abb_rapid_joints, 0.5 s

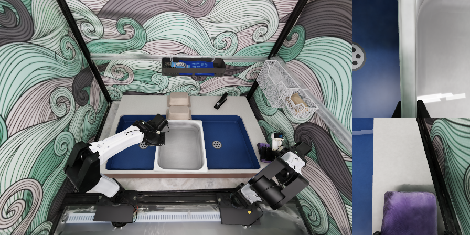R joints -55 75 43 -29 -28 -41, 234 -505 115, 63 -9 -77, -12 -99 1, 71. L joints -38 86 63 -49 -5 -39, 267 111 135, 32 -14 -94, 1 -99 15, 13. Camera -142 21 857, 63 -1 -77, 2 -100 2
T_ROB_R: MoveAbsJ [-55.4,75.3,42.7,-29.0,-27.6,-41.4], vmax, fine, tool0;
T_ROB_R: g_MoveTo 70.9;
T_ROB_L: MoveAbsJ [-38.0,85.7,63.5,-48.7,-4.7,-39.2], vmax, fine, tool0;
T_ROB_L: g_MoveTo 13.5;

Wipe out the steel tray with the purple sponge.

T_ROB_R: MoveAbsJ [-55.0,75.5,41.7,-28.7,-26.9,-40.4], vmax, fine, tool0;
T_ROB_R: g_MoveTo 12.1;
T_ROB_L: MoveAbsJ [-38.0,85.6,63.1,-48.5,-4.8,-39.3], vmax, fine, tool0;
T_ROB_L: g_MoveTo 0.0;
